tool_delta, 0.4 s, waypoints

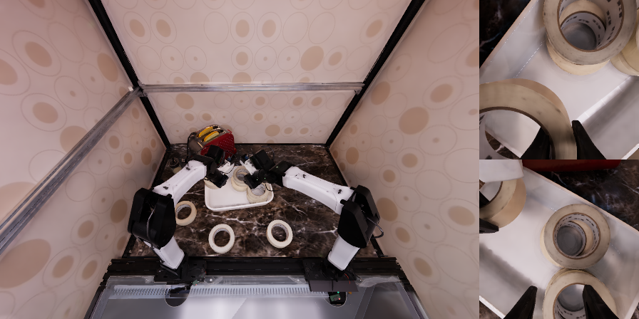R 50 643 414, -38 82 42, 75 2 66, 44. L -87 675 416, 23 94 24, 76 -1 -65, 24. Camera 797, 0 77 64, 100 0 0

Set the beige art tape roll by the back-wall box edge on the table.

R521569556484485524501 L419448481522500439483
